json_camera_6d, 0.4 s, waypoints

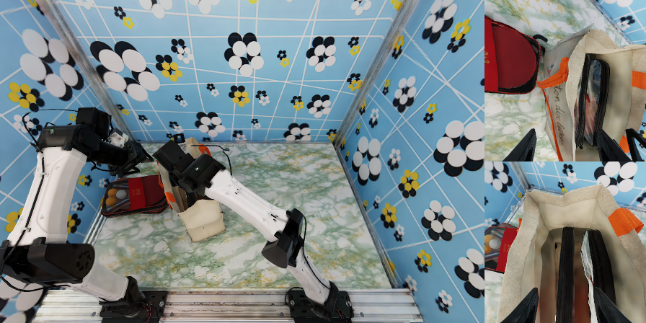R -192 25 659, -33 -8 94, 93 -22 31, 56. L -329 10 648, 29 24 93, 81 -58 -11, 58. Camera 798, 0 -64 -77
{"right": {"position": [-0.192, 0.025, 0.659], "rotation": [-0.179, -0.973, -0.148, 0.927, -0.217, 0.306], "gripper": 0.056}, "left": {"position": [-0.329, 0.010, 0.648], "rotation": [-0.513, -0.779, 0.362, 0.807, -0.581, -0.105], "gripper": 0.058}}

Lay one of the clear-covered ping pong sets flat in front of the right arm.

{"right": {"position": [-0.191, 0.026, 0.660], "rotation": [-0.180, -0.972, -0.150, 0.926, -0.219, 0.308], "gripper": 0.057}, "left": {"position": [-0.311, 0.019, 0.646], "rotation": [-0.521, -0.772, 0.364, 0.801, -0.589, -0.104], "gripper": 0.058}}
